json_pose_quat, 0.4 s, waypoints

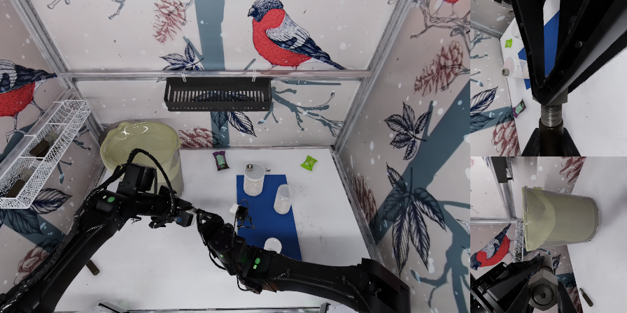R 254 66 256, 79 57 -21, -15 -15 -98, 26. L 286 113 248, 32 -65 -69, -73 30 -61, 21. Camera -83 -33 894, 67 0 -75, 0 -100 0
{"right": {"position": [0.254, 0.066, 0.256], "rotation": [0.556, -0.697, 0.343, -0.297], "gripper": 0.026}, "left": {"position": [0.286, 0.113, 0.248], "rotation": [0.018, 0.445, -0.806, 0.391], "gripper": 0.021}}

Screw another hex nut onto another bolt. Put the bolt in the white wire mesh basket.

{"right": {"position": [0.254, 0.068, 0.257], "rotation": [0.562, -0.697, 0.336, -0.293], "gripper": 0.000}, "left": {"position": [0.287, 0.114, 0.249], "rotation": [0.013, 0.448, -0.804, 0.392], "gripper": 0.000}}
